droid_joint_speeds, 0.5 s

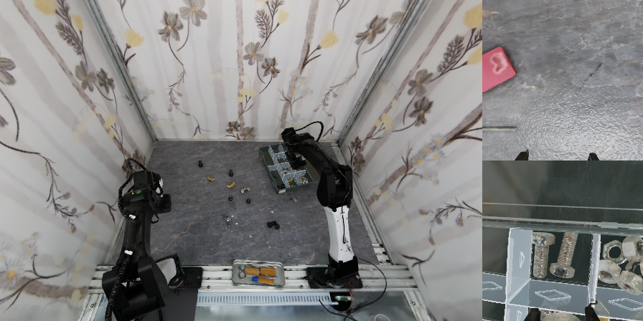R joints 15 134 122 -68 21 85, 493 -229 92, 24 -30 -92, -93 -33 -14, 27. L joints 20 64 50 -55 5 8, 237 376 137, 37 5 -93, 17 -98 1, 40. Camera -130 69 884, 63 -1 -77, 0 -100 2

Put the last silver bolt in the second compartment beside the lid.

[-0.08, 0.07, 0.10, 0.00, 0.00, 0.01, 1.00, 0.00, 0.00, 0.00, 0.00, 0.00, 0.00, 0.58]
